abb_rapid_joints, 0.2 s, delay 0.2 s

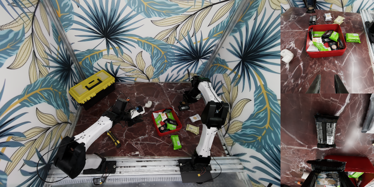R joints -7 121 112 -80 -12 68, 413 -315 117, 1 20 -98, -96 -27 -6, 36. L joints -29 77 51 -21 41 35, 251 42 173, 12 -83 -55, -99 -16 2, 22. Camera -109 70 895, 62 -3 -78, -2 -100 2
T_ROB_R: MoveAbsJ [-6.9,121.3,111.8,-79.7,-11.7,67.7], vmax, fine, tool0;
T_ROB_R: g_MoveTo 36.1;
T_ROB_L: MoveAbsJ [-28.7,77.0,51.2,-20.6,41.2,35.1], vmax, fine, tool0;
T_ROB_L: g_MoveTo 22.0;

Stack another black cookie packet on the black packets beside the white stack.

T_ROB_R: MoveAbsJ [-9.7,129.4,118.6,-81.1,-11.1,69.9], vmax, fine, tool0;
T_ROB_R: g_MoveTo 34.1;
T_ROB_L: g_MoveTo 22.3;
